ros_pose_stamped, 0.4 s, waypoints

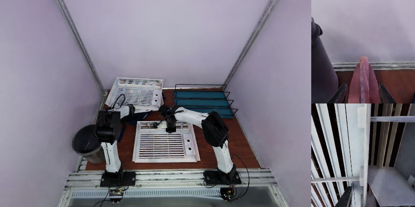R 305 -21 30, 5 1 -100, 100 -1 5, 31. L 338 427 118, 4 96 -28, 100 -4 0, 42. Camera -116 77 861, 63 0 -78, -1 -100 -1
right_pose: {position: {x: 0.3055, y: -0.0212, z: 0.0301}, orientation: {x: 0.712, y: 0.702, z: 0.021, w: 0.015}}
right_gripper: {position: 0.0306}
left_pose: {position: {x: 0.3383, y: 0.4269, z: 0.1181}, orientation: {x: -0.578, y: -0.553, z: -0.433, w: 0.414}}
left_gripper: {position: 0.0417}

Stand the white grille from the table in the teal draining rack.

right_pose: {position: {x: 0.3063, y: -0.0231, z: 0.0340}, orientation: {x: 0.713, y: 0.701, z: 0.025, w: 0.019}}
right_gripper: {position: 0.0303}
left_pose: {position: {x: 0.3383, y: 0.4269, z: 0.1182}, orientation: {x: -0.579, y: -0.553, z: -0.433, w: 0.415}}
left_gripper: {position: 0.0424}
